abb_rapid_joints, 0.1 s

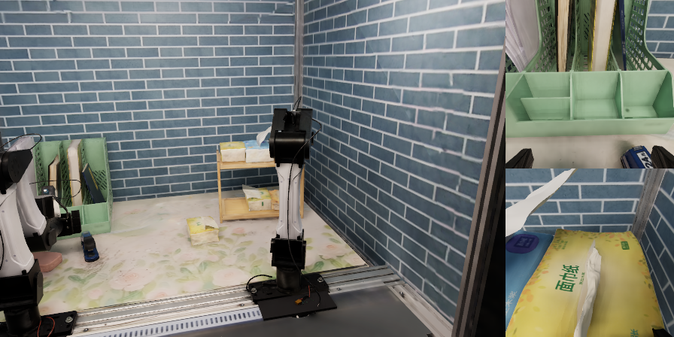R joints -25 89 67 -1 -23 -10, 460 -450 259, 94 -1 -35, -1 -100 1, 68. L joints -1 87 13 62 -5 -2, 367 314 105, 97 7 -22, 8 -100 1, 93. Camera -765 -41 581, 93 -21 -30, -23 -97 -1
T_ROB_R: MoveAbsJ [-25.0,88.6,67.2,-0.5,-23.1,-9.7], vmax, fine, tool0;
T_ROB_R: g_MoveTo 68.1;
T_ROB_L: MoveAbsJ [-1.4,87.3,12.8,62.0,-4.9,-1.6], vmax, fine, tool0;
T_ROB_L: g_MoveTo 92.8;

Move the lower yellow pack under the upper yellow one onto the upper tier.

T_ROB_R: MoveAbsJ [-25.1,90.1,67.2,-1.2,-23.7,-9.9], vmax, fine, tool0;
T_ROB_R: g_MoveTo 44.2;
